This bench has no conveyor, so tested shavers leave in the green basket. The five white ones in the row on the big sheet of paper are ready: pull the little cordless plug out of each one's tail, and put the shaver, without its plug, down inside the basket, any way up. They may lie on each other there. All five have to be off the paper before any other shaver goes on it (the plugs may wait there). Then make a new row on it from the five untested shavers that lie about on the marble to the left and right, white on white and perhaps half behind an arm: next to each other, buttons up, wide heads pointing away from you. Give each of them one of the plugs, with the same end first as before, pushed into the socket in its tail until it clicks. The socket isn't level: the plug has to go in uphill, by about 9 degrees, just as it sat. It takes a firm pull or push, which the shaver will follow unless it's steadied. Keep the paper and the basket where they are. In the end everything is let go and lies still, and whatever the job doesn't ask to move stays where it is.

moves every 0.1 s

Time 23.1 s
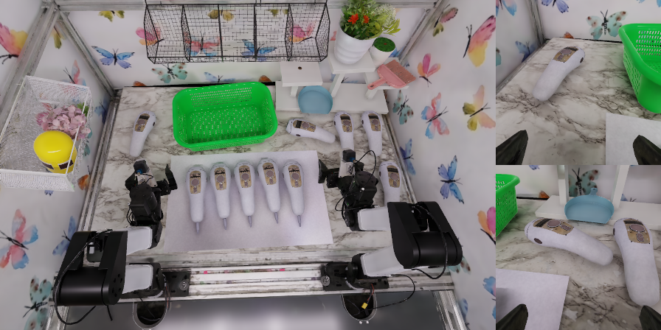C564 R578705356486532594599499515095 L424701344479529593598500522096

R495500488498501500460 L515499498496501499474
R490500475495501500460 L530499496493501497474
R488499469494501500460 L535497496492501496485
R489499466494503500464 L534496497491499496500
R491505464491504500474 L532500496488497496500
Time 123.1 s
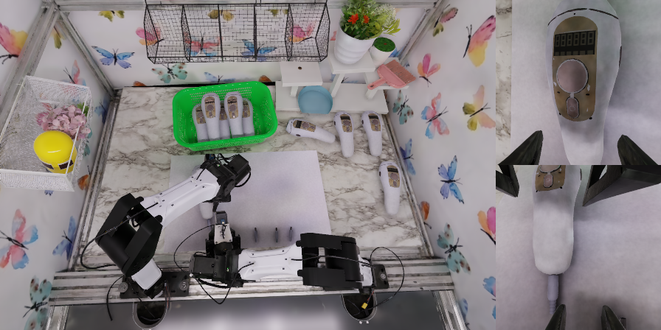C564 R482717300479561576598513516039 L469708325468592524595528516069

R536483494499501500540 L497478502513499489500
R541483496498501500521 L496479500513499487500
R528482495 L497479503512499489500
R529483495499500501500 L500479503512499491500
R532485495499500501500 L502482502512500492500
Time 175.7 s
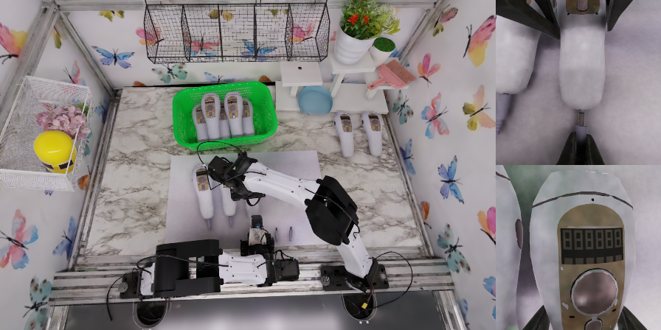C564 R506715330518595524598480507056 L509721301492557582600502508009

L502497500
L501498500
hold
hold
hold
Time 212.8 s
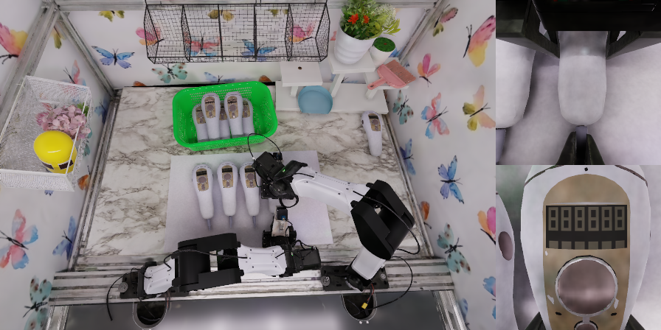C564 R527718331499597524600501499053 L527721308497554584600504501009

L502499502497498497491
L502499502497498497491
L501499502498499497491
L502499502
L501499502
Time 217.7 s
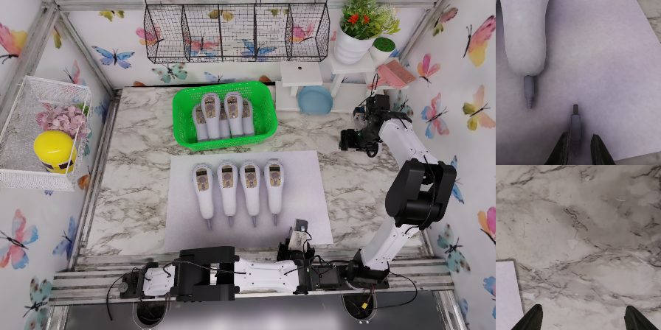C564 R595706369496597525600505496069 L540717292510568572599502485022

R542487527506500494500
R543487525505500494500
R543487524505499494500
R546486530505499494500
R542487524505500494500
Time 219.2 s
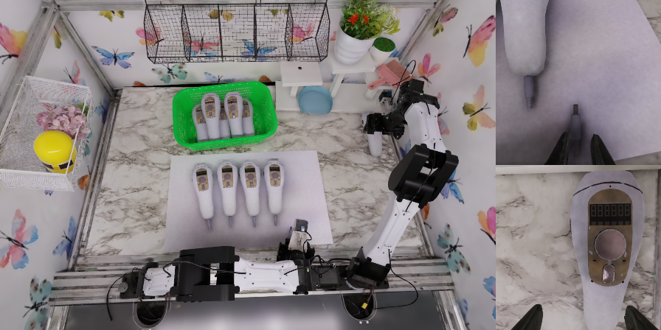C564 R621706386496596528600505497069 L540717292510568572599502485022

R522490508504501494500
R519489507503501494500
R517489507503501494500
R516489508504501494500
R516490507504501494500
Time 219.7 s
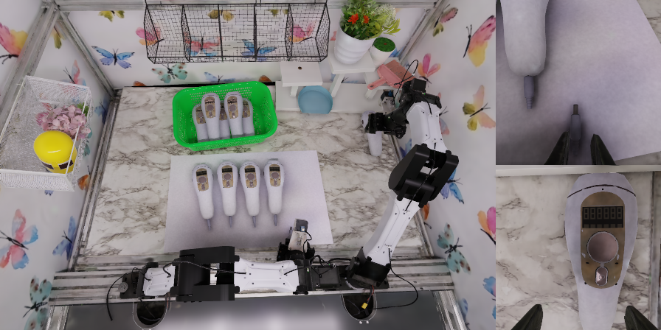C564 R622706387496596527600505497069 L540717292510568572599502485022

R516490506504501494500
R515490506504501494500
R513491506503501495500
R508494504502501496500
R504496503
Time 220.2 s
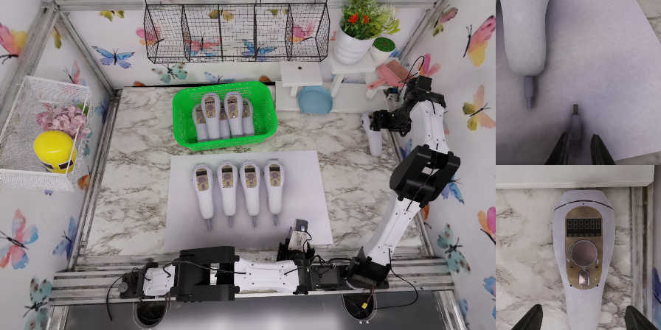C564 R626703388500595531600501496069 L540717292510568572599502485022

hold
R499502499
R498502500
R498502500
R498502500
R499502499
R499502499
R499502499
R499502499
R499502499
R499514500498499501500 L498506506500498500500
R500524501496498501500 L497511510
R500529501496498501500 L497513511500497500500
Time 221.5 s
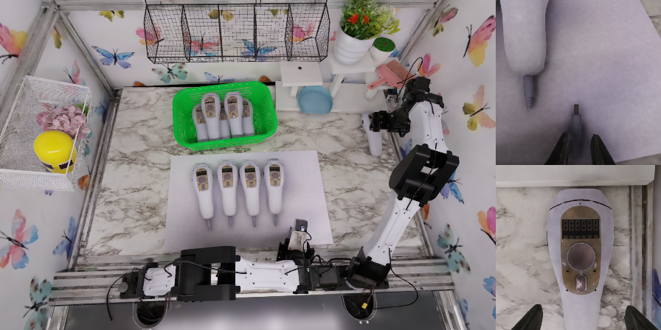C564 R626705389501595530600500496069 L540717292509569572599502485022

R499529500496498501500 L496514509
R499521501 L496514506
R500515501499499500500 L496512504
R501513501 L495512503
R500513500498499500500 L494511503
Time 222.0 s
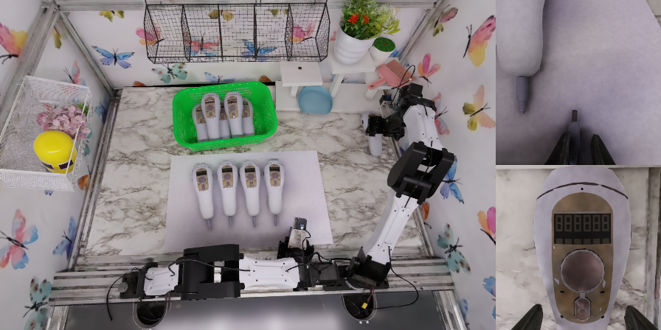C564 R626714389500596527600501497069 L540720294509568572599501487022

R500510499 L493510503
R500510499 L493509503
R500508500 L493508503
R500507500 L493508503
R500508499 L493508503
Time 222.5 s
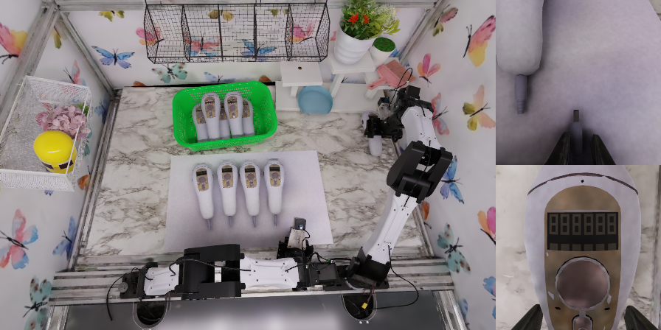C564 R626718389499597525600501497069 L540721294509568572599501487022

R500508498498499499492 L494506502500499502493
R500505498498499499492 L497503501500500501493
R500502499499499499495 L499502500
L498502500
L498502500
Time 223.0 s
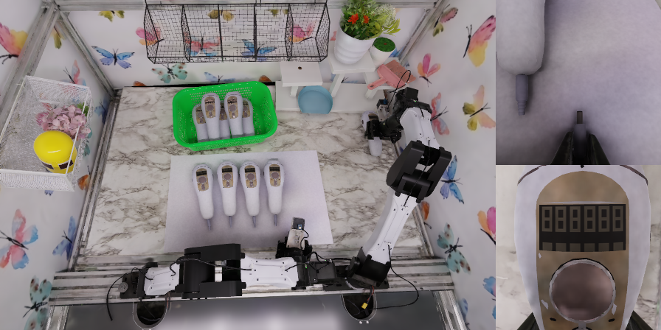C564 R626719389500597524600501497062 L540722295509568573599501488015

L498502500
R500499500500499500460 L498501500499500501484
R499499500500499500460 L498501500499500501484
R499499500500500500460 L498501500499500501491
R500499500500500500460 L498501500499500501491
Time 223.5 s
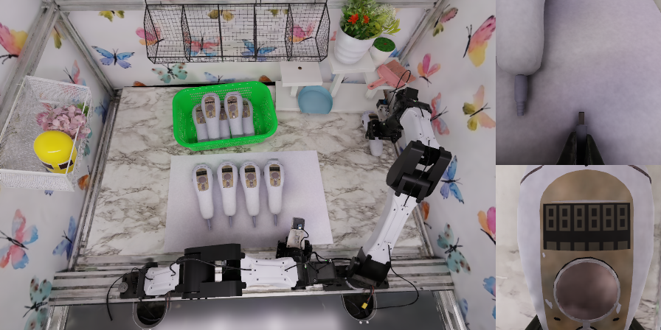C564 R626719389500597524600501497053 L540722295509568573599500488009

R500499500500500500460 L498501500499500501491
L498501500
L498501500
L498501500
L498501500
L498501500
L498501500
L498501500
L498501500
L498501500
L498501500
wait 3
R501481504503500499490
R502464508506500498490
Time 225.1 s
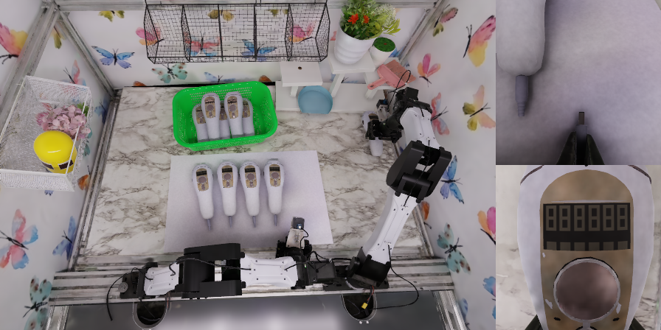C564 R626719388500597523600501498053 L540722295509568573599500488009

R503452512509500497490
R504444516512500496490
R496450508510500497490
R488455500509500498490
R476462489507501498490
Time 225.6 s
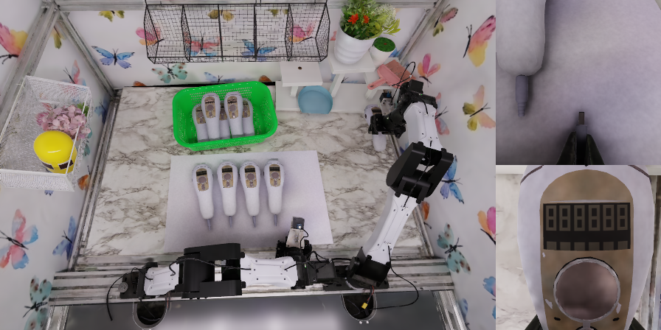C564 R626711389501597526600500498053 L540722295509568573599500488009

R468467483507502499490
R469470486509502499490
R471473489510503498490
R472477490511504498490
R471480488511505498490
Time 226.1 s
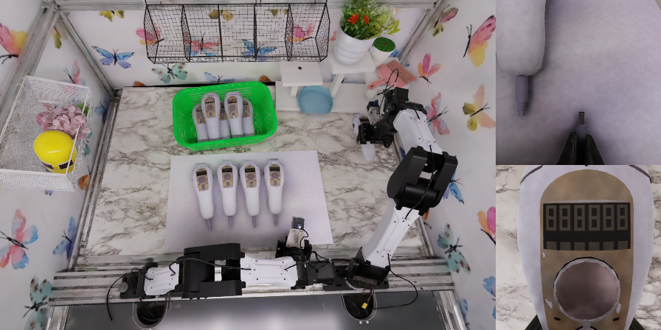C564 R610710376499598521600501500053 L539722295509568573599500488009

R481479496511505499490
R480478497511505499490
R479480496511506499490
R472483487510506499490
R477481493510504499490
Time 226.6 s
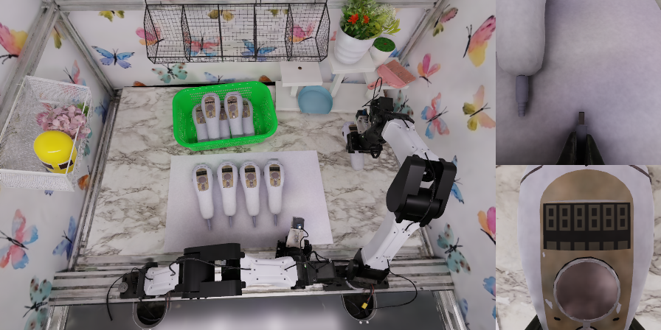C564 R599710368499598521600501499053 L539722295509568573599500488009

R477481495510504500490
R477482494511505500490
R471485487509506500490
R477484491509505500490
R476483493509505500490
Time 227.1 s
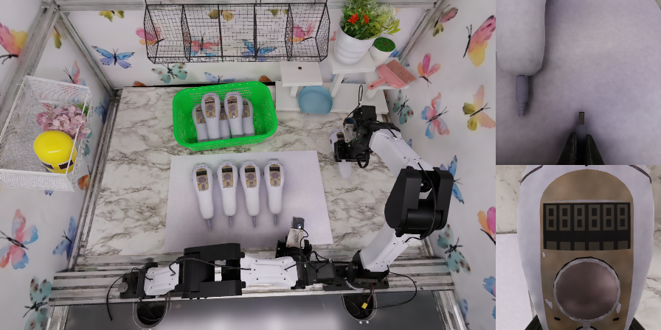C564 R588710361499598521600501500053 L539722295509568573599500488009

R476484492510506501490
R472486485509506500490
R478486491509505501490
R477485492509506501490
R476486491509507501490
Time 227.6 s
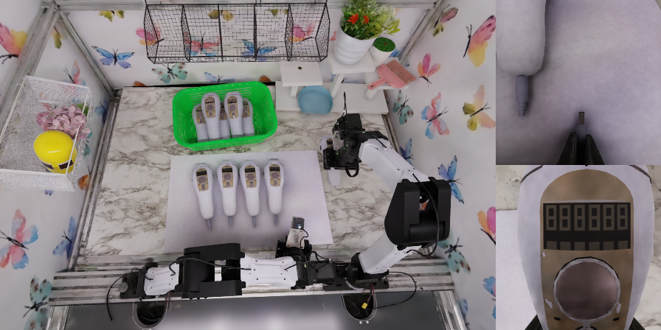C564 R578710353499598522600501499053 L539722295509568573599500488009

R472487484508507501490
R477487489508505501490
R478487490508506501490
R477489488507507501490
R472490482507507501490
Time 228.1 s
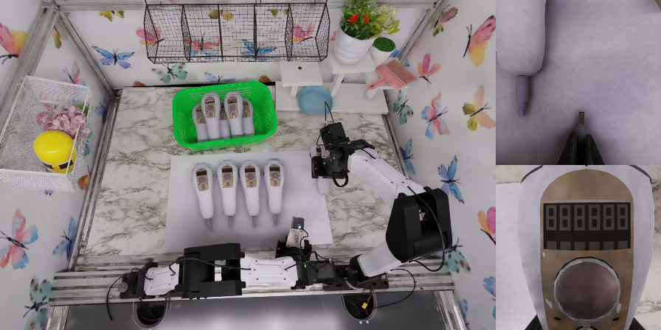C564 R566710344500598522600501498053 L539722295509568573599500488009

R477489487507506502490
R479490487507507502490
R478492486506508501490
R474494482506508501490
R472498480505507501490
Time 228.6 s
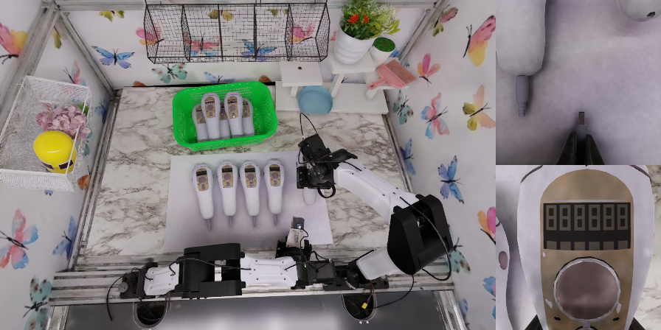C564 R553710335500598522600501499053 L539722295509568573599500488009

R480501483504508501490
R490501490505508501490
R496504496505508501490
R500507500505507501490
R500508503506506501490
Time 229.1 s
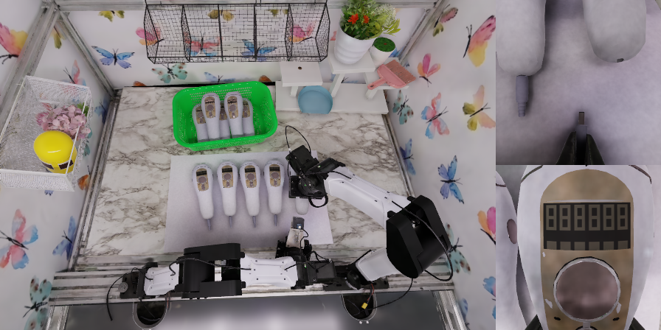C564 R549714329501598520600500495053 L539722295509568573599500488009

R499508504506505501490
R499505505506504500490
R500505506505503500490
R501507506505503500490
R502509505505503500490
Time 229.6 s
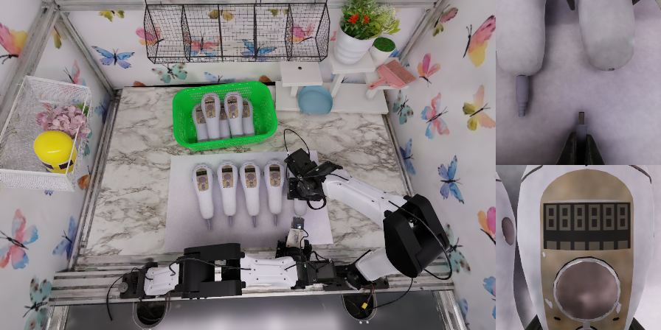C564 R548716329500598521600501494053 L539722295509568573599500488009

R503510505504503500490
R502509506504503500490
R502505507505503500490
R502503506505503500490
R503502504504503500490
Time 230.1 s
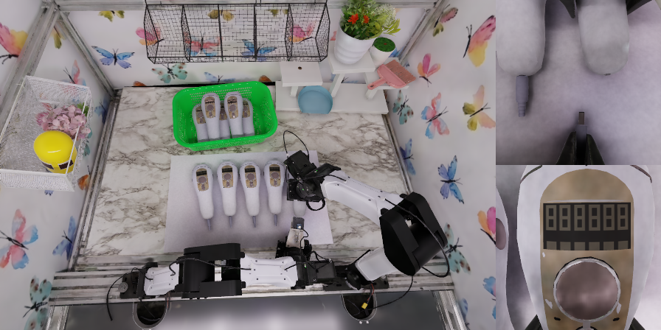C564 R548718329500598522600501494053 L539722295509568573599500488009

R503502504504503500490
R503502503503503499490
R503502503503503499490
R503501502503503500490
R503501501502502500490
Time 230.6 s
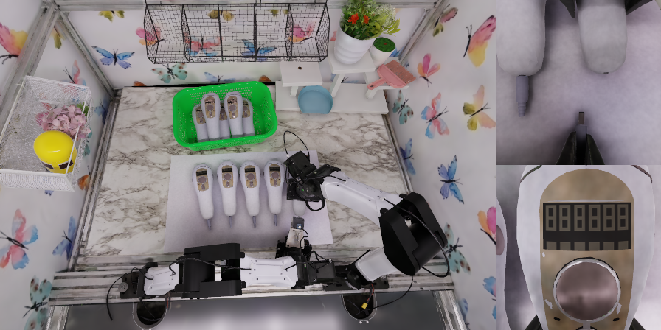C564 R548719330501597524600501493053 L539722295509568573599500488009

R502500501
R502500500
R502500500
hold
hold
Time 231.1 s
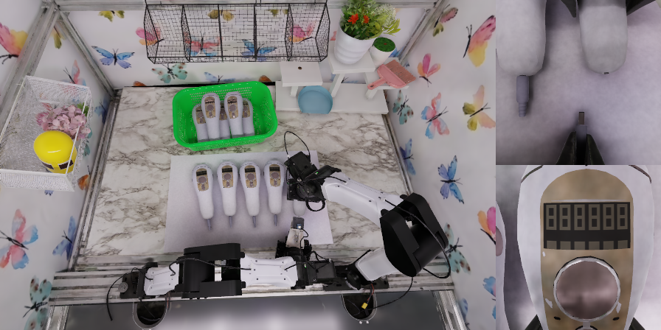C564 R548719330501597525600502492053 L539722295509568573599500488009

hold
R500501500 L506499505503499496491
R500502500 L511497510506498492491
R499503500 L513498511506498491491
R499503500 L517497513507498489491
R499502500 L520496514507498487491
R499502500 L522496515507497486491
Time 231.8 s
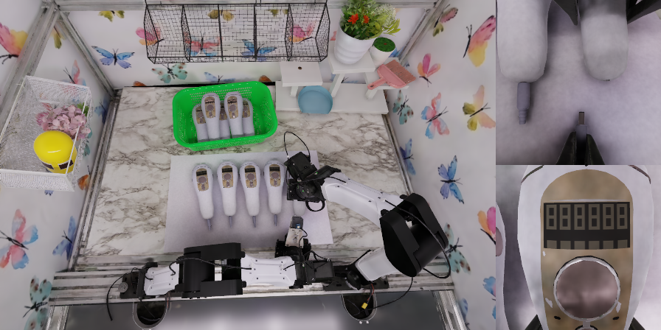C564 R548719330501597525600501492053 L539722297509564576599499489009

R500502500 L523495515506497485491
R499502500 L524495513506497485491
R500502500 L524495513506497485491
R500502500 L525494512506498485491
R500502500 L524494510505498485491
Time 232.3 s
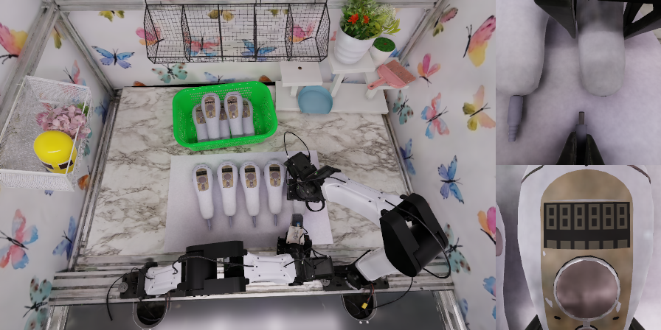C564 R548719330501597525600501492053 L541722301511560580599495490009

R500502500 L522494508504498486491
R500502500 L520495506503499488491
R499502500 L519495504502499488491
R500502500 L519495504502499489491
R499502500 L519495503502499489491
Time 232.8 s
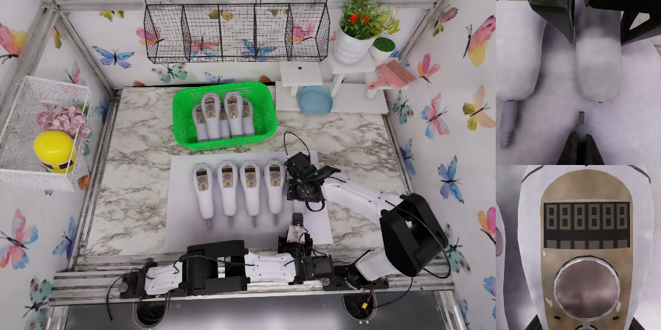C564 R548719330501597525600501492053 L542722302512558581599493491009

R500502500 L518495503501499490491
R499502500 L516495502500500490491
R500502500 L514495500499500492491
R500502500 L513495499499500493491
R500502500 L510495498500500495491
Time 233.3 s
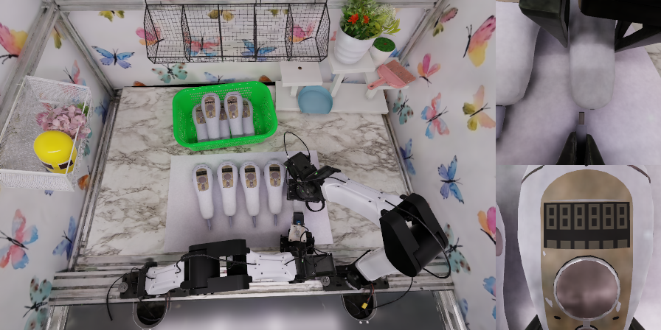C564 R548719330501597525600501492053 L544722303514556582599488492009

R500502500 L508495498500501496491
R499502500 L506496498500501496491
R499502500 L503496498
R499502500 L500495500
R499502500 L498495501
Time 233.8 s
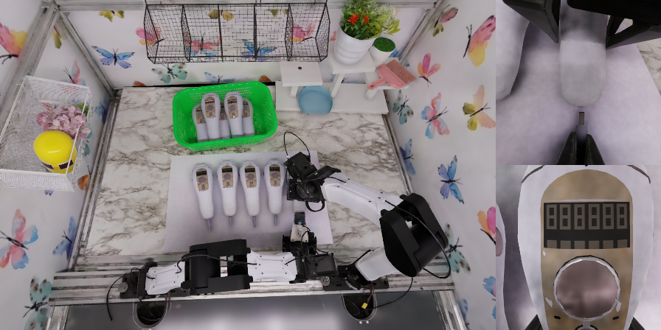C564 R548719330501597525600501492053 L547722303517557581598484491009

R500502500 L498495502
R500502500 L498496501
R500502500 L498496501
R499502499 L498496502
R499502499 L498496502
L498496501
R500502500 L498496501
L498496501
R500502500 L499496500
R499502499 L500495500501501501491
R499502499 L500495500
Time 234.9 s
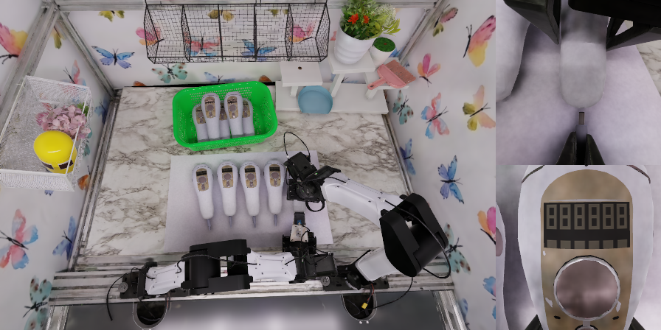C564 R548719330501597525600501492053 L547722303517556581598484491009

R499502500 L500495500
L500495500
L500495500
R500502500 L500495500
R500502500 L500495500
R499502499 L500495500
R499502499 L500495500
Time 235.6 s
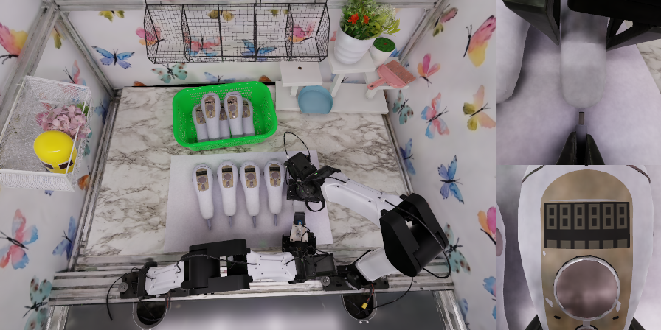C564 R548719330501597525600501492053 L546722303517556581598485490009

R499502499 L501496500
R500502500 L502496500
R500502500 L502497500
R500502499 L502498500
R499502499 L502498500
R499502499 L502498500
R500502500 L502498500
R500502500 L502498500
R499502500 L502498500
R499502499 L502498500
R499502499 L502498499
R500502500 L502498500
R500502499 L501498501501503504491
R500502499 L500499501503506509491
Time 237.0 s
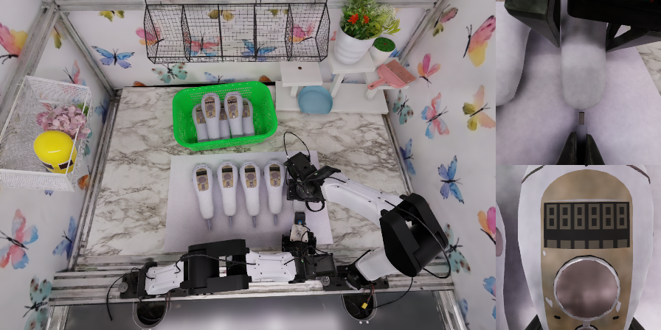C564 R548719330501597525600501492053 L546721303516556581599487489009

R499502499 L500499502503506508491
R499502499 L500499502503504506491
R500502499 L499500502502502503491
L499501503
R500502500 L499501504
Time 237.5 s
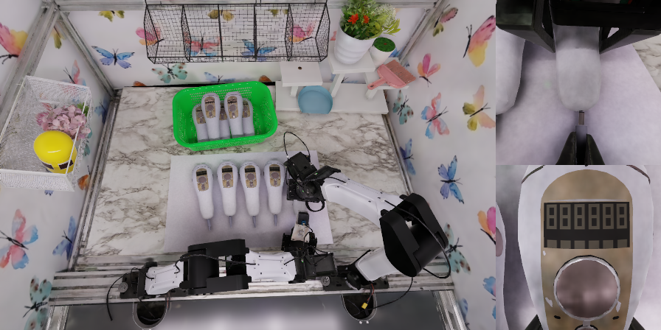C564 R548719330501597525600501492053 L546720303517555582599493485009

R499502499 L498501504500499500491
R499502499 L498502504
R499502499 L498503504499499500491
R500502499 L498504504
R500502499 L498504505498499500491
R500502499 L498504505
R500502499 L498504504
R499502499 L498504504
R499502499 L498504504
R500502499 L498504503
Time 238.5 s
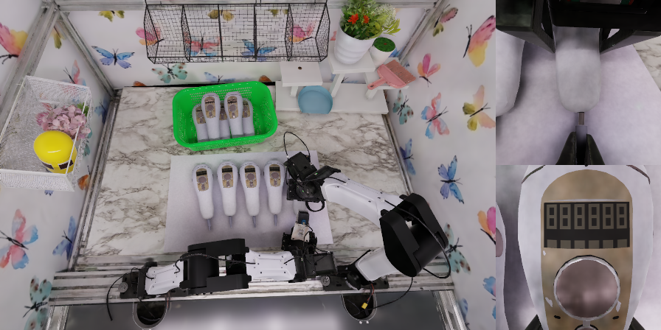C564 R548719330501597526600501492053 L546721304516555582599493485009

R500502499 L498503503
R500502499 L499503502
R500502497 L499502501
R499502497
R499502497 L500502499
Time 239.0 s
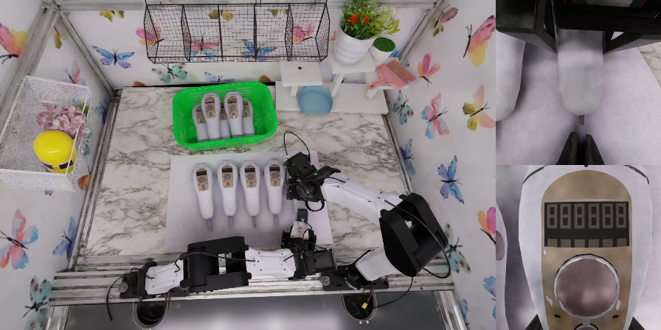C564 R548719331501596527600501491053 L546721305516556581599493486009

R499502497 L500502498
R500502497 L500501498
R500502497 L500501498
R499502497 L500502498
R499502497 L499502498
R499502497 L499501499
R500502497
R499502491495499501490 L499500507502498498491
R498502486492499502490 L498498513504497495491
R498502482490499502490 L499497517505496494491
R498502479488499502490 L499495519506496494491
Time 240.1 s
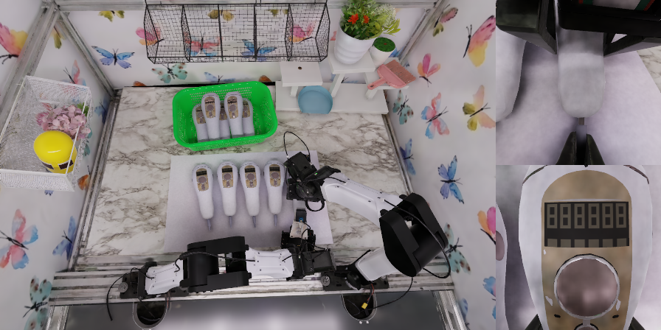C564 R548719331501596527600501491053 L546721306517554582599490486009

R497502478487499502490 L499494520506495495491
R497501476486499502490 L498494522506495495491
R497502475486499502490 L498493522506495495491
R497502473486499502490 L498493521506495495491
R497502473486498502490 L498493521505495496491
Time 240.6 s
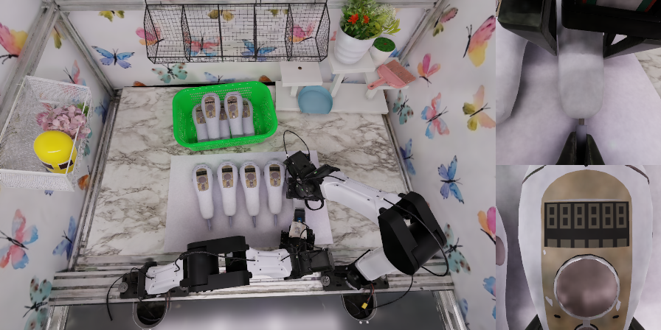C564 R548719331502596526600501491053 L546721307519551584598487486009

R497502472486498502490 L498493520504495497491
R498502472486498503490 L498493520504495497491
R497502472486498503490 L498493520504495497491
R498501477489498502490 L499494516502495497491
R499502481491498502490 L500495512500496497491
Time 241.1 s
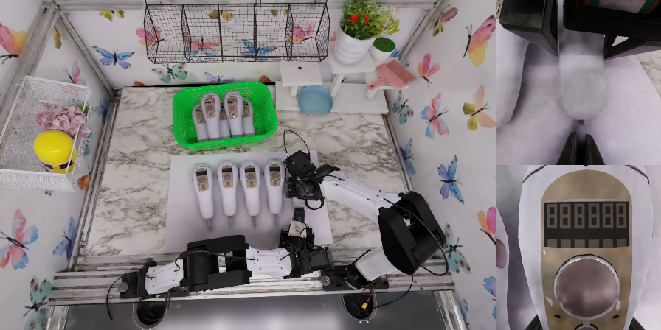C564 R548719332501596527600501490053 L546721308518551584598487487009

R500502483492498501490 L501495508498497497491
R500502484493498501490 L502496506498497497491
R501502487494498501490 L503496503496498498491
R501502490496498501490 L503497501495498499491
R501502493498498500490 L503498498495499499491
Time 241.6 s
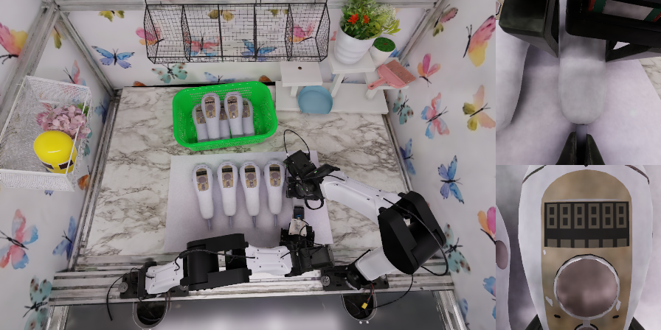C564 R548719332501596527600502490053 L546721308517553583598486488009

R501502495 L503499496494500499491
R502502495 L503499497495500499491
R501501495 L503499497496500499491
R501501495 L503499497496500499491
R501501495 L503499497496500499491
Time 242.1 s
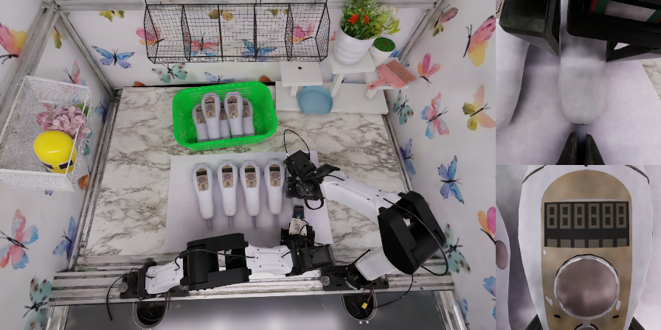C564 R548719332501596527600502490053 L546721308517554583598485489009

R501501495 L503499497496501500491
R501501495 L503499497497501500491
R501501495 L502499497
R501501495 L502499497
R502501495 L502499497
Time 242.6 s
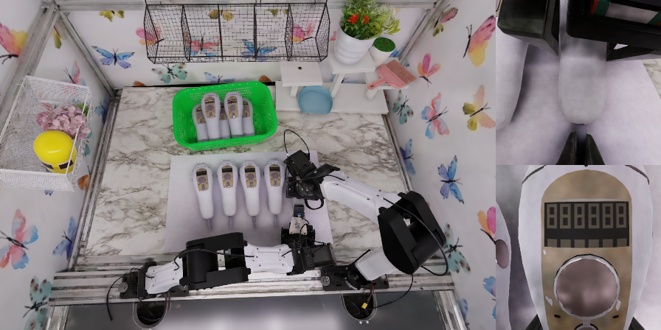C564 R548719332501596526600502491053 L546721308517556581598485490009

R502501495 L502500497
R502501495 L502500498
R502501495 L502500498
R502501495 L502500498
R502501496 L502500498
R502501496 L502500498
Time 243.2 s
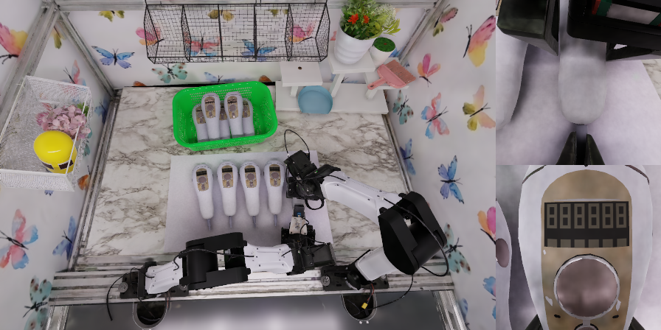C564 R548719332500596527600502492053 L546721308517556581598485490009

R502501496 L502500498
R502501496 L502500499
R502501496
R502501496
R502501497
R501501497
R501501497
R501501497
R501501497
R501501497
R501501497
R501501498
R501501498
R501501498
R501501498
R501501498
